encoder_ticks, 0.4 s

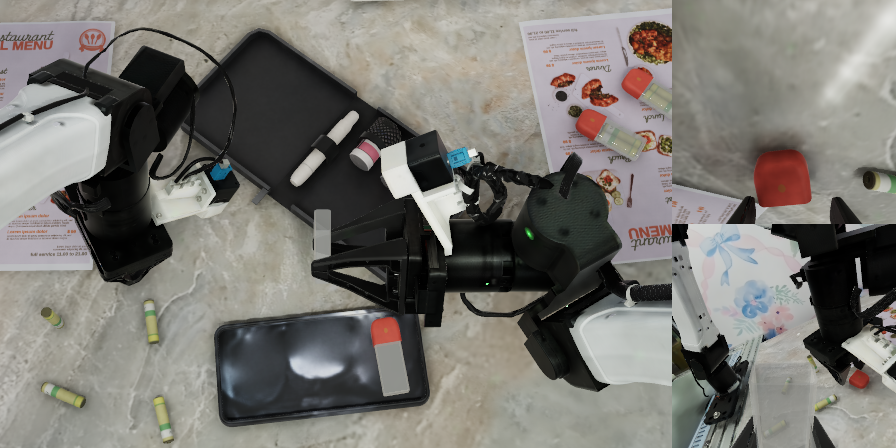R joints 30 98 28 70 -60 25, 235 -2 178, 0 100 -1, 90 -1 -44, 25. L joints -23 111 73 -61 -6 38, 284 202 30, -14 15 -98, -88 -48 5, 41. Camera 3 -4 850, 36 0 -93, 0 -100 0
2394,3167,2363,2841,1367,2333,25,1791,3314,2875,1351,1983,2477,41

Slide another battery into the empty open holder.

2394,3167,2363,2841,1367,2333,0,2071,3114,2782,1268,2318,2750,41
